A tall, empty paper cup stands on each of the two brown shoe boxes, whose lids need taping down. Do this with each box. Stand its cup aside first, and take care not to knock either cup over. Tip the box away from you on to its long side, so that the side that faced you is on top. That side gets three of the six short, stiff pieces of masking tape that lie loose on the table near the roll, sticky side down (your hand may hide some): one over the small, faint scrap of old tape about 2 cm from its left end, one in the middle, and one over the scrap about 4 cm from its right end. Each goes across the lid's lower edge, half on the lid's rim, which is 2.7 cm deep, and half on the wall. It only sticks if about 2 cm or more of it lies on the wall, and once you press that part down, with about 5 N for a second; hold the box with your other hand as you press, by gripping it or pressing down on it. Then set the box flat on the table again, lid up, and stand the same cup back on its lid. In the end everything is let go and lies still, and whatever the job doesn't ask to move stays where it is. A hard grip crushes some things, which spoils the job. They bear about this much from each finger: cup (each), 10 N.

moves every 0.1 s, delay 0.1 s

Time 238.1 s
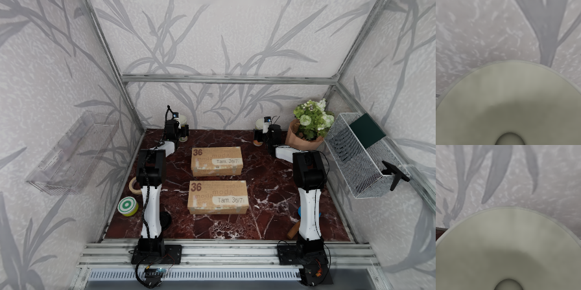C549 R569689450487533593599501514083 L444689457504533594600499496083

hold
hold
R500500500500500500493 L501499500500500500494
R501500500500500500493 L501499500500500500494
hold
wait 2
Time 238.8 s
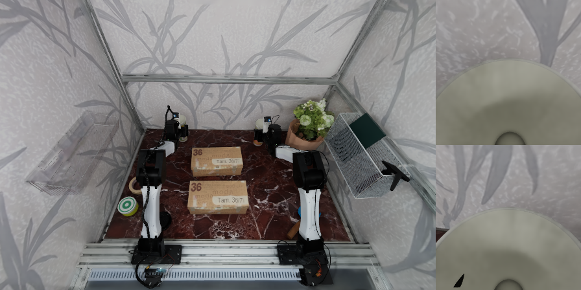C549 R569688450487533593599501514078 L444689457504533594600499496078

hold
R500499500 L500497500
R499497500 L500496500
R499498500 L500496500
R500498500 L499496500
R500497500 L499496500
R500497500 L500496500
R500498500 L500496500
R500497500 L500496500
